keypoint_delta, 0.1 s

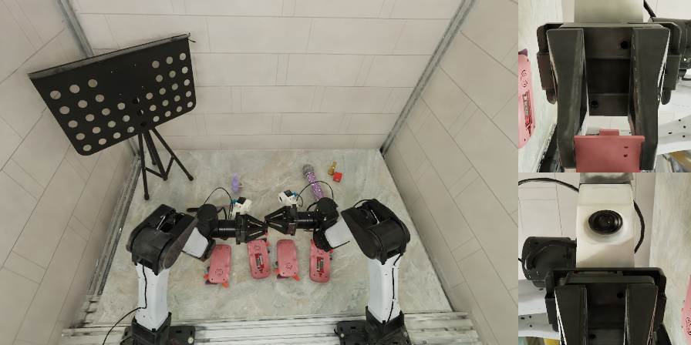R 55 765 421, -100 1 -3, 1 100 -2, 24. L 37 764 392, 100 0 2, 0 -100 3, 23. Camera 902, 2 78 63, 100 -3 0

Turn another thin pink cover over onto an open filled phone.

R500500500500511500500490500 L500500500500524499500477501
